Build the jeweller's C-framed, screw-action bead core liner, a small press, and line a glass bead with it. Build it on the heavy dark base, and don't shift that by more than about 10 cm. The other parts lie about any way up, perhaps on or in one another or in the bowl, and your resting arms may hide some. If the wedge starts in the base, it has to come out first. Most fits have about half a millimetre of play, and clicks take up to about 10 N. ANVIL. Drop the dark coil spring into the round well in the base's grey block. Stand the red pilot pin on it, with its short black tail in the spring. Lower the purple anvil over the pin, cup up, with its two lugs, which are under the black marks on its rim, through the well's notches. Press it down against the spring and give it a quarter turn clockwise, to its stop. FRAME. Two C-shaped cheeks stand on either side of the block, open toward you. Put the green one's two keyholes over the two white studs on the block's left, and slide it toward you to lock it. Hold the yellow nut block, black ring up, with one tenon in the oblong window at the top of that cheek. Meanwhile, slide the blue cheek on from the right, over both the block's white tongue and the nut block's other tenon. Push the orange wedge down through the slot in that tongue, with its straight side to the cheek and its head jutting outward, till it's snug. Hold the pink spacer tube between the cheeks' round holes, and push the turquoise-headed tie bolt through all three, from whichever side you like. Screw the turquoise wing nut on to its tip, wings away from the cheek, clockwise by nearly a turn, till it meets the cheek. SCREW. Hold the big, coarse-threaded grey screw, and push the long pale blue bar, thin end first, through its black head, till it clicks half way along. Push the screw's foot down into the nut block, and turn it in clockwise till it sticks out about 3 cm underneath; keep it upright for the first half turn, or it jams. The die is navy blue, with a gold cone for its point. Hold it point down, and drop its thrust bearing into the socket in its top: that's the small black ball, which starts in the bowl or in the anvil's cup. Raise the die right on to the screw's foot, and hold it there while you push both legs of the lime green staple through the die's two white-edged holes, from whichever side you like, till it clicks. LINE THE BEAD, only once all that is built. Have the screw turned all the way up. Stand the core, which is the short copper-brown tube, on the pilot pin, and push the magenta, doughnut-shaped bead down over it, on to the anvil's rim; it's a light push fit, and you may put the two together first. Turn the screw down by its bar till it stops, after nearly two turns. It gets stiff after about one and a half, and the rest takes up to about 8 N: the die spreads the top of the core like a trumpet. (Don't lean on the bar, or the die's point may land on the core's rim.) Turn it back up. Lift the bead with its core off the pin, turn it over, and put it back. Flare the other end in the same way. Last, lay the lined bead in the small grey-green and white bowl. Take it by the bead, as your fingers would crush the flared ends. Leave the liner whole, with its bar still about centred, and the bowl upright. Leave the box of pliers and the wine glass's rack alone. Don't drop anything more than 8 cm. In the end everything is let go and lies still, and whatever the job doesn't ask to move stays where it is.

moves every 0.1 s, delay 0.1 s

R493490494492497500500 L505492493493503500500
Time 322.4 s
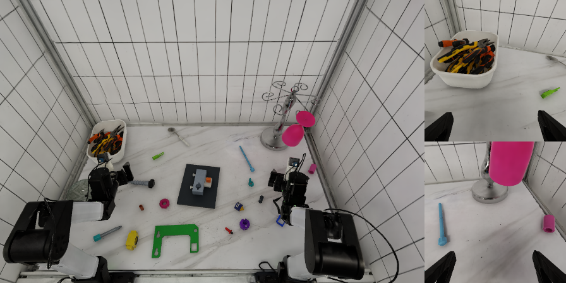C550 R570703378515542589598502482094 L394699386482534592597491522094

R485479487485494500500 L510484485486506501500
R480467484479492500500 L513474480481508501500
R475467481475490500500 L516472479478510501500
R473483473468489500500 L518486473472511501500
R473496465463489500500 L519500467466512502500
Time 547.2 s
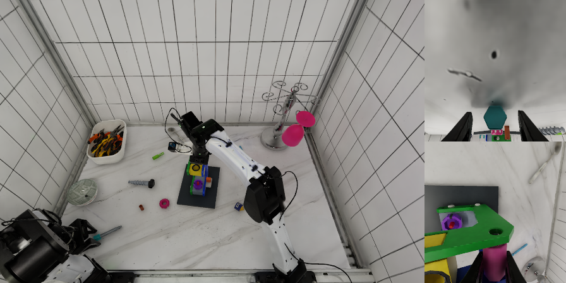C550 R483684385490593536513466593025 L386725320538590522449501586050

L500500500500500500460
L500500500500500500469
L500500500500500500478
L500500500500500500478
L500500500500500500478
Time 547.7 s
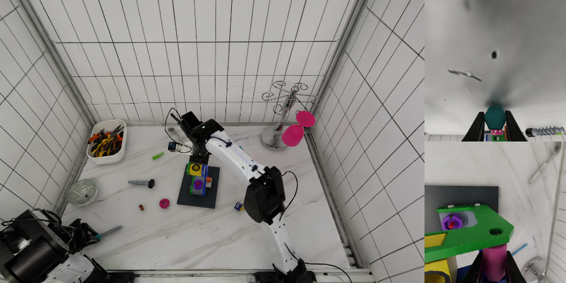C550 R482684385490593536513466593025 L386725320538590522449501586022

L500480500
L500460500
L499462501
L500476500
L505493496497500497490
L505498497497500497490
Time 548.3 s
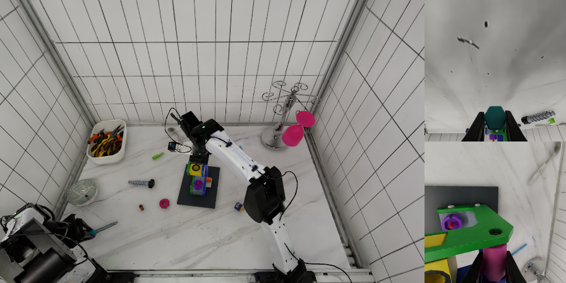C550 R482683385490593536513466593025 L385715320536590523449498586022

hold
hold
L498499502
L497499502
L497499502
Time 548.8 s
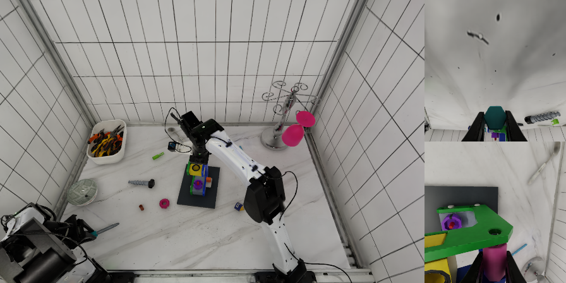C550 R482683385490593536513466593025 L387715319538590521450501586022

L498499501
hold
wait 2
L509495512508502501490
L518491524515505502490
L517491523515504502490
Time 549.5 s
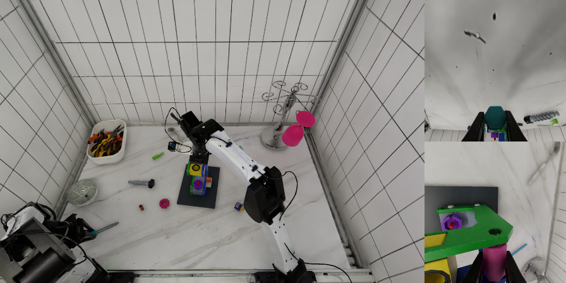C550 R482683385490593536513465593025 L387714321538590522451499587022

L520491527518504501490
L523491531521504501490
L519493525517504500490
L520489530520504501490
L520488534522504501490
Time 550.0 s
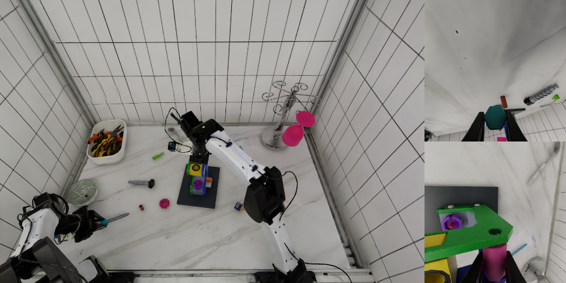C550 R482683385490593536513465593024 L395710330536586535459481589022

L518491528519504500490
L519488532522504500490
L520486536524504501490
L518488530520504501490
L518483534523504501490
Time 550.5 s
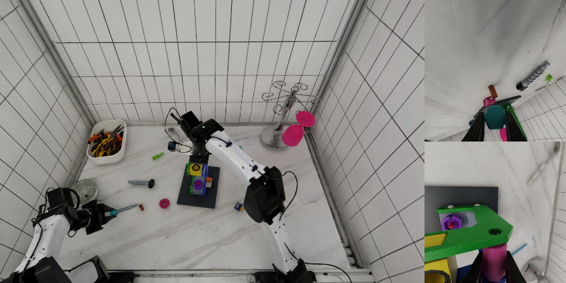C550 R482683385490593536513465593024 L403708338538579549466463586022

L518482538525504501490
L516485531521505501490
L517481535524505502490
L518478539527505503490
L516482532523505502490
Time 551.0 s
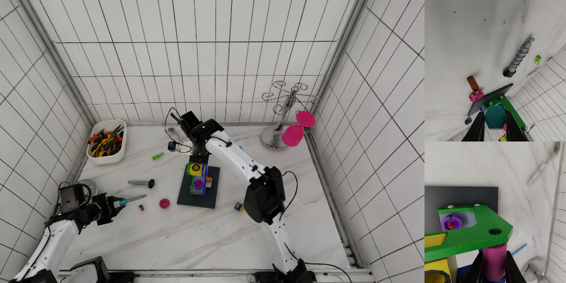C550 R482683385490593536513465593024 L411705348540568561472446579022

L515479535525504503490
L516476540527504503490
L514480532523504503490
L516476535526504503490
L517471538530504504490
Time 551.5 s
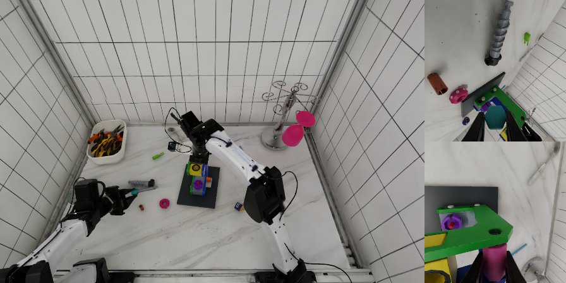C550 R482683385490593536513465593024 L419702358545557569480431570022

L514475531526503504490
L517472533528504503490
L518466536531504503490
L514471530527504503490
L518466531530505503490
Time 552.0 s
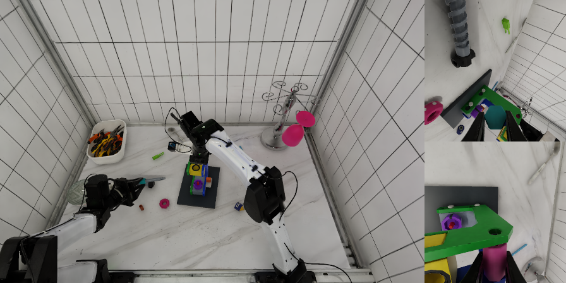C550 R482683385490593536513465593024 L427700368548544576486419557022

L520458535534505503490
L515462530530504503490
L519456532533505503490
L520450535537506504490
L516455530532505503490
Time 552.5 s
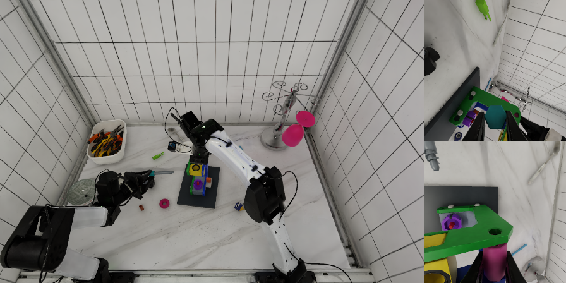C550 R482683385490593536513465593024 L434698377553531579491409541022

L518457527532505503490
L517455524532505503490
L518458524531505503490
L518462518528505503490
L516464511525504502490
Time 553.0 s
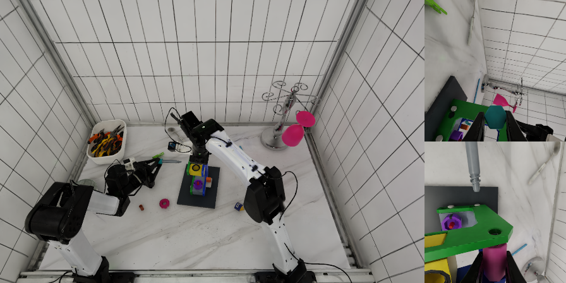C550 R482683385490593536513466593024 L441693388558515580496402521022

L515467507522503502490
L513470505520502501490
L508473504517501501490
L506476503515500501490
L506477501513499500490
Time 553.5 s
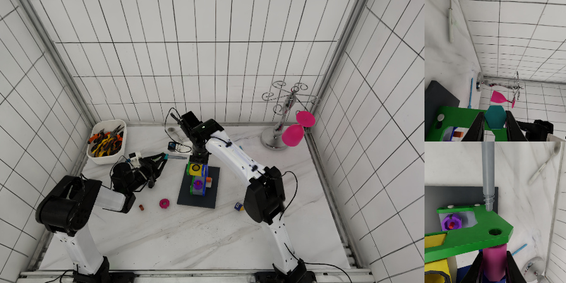C550 R482683385490593536513466593024 L447689391561507579498401510023

L508478500513499500490
L509479500512500500490
L506479501512499500490
L502479501512499500490
L500480501511499500490
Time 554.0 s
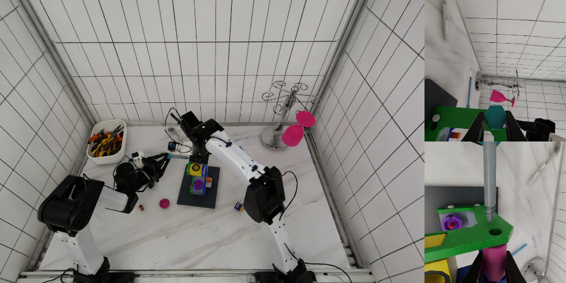C550 R482683385490593536513466593024 L450688390561506579498400509023

L500480501511499500490
L500480501511499500490
L500480501511499500490
L500481500511500500490
L500484500509500499490
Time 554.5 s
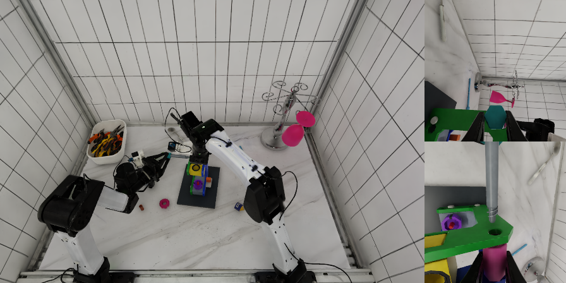C550 R482683385490593536513466593024 L450687391560504580499400506023

L500488500507500499490
L500493500504500499490
L500497500
hold
hold
